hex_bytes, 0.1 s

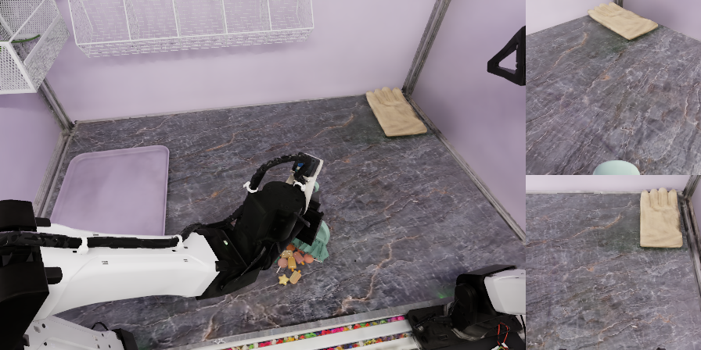R 339 214 391, -12 64 76, 99 0 16, 47. L 88 457 355, 53 31 79, 83 -1 -55, 19. Camera 628, 0 75 66, 100 0 0

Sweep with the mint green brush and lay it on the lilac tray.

8008008008008008007B19037E186681B8557C8FFF
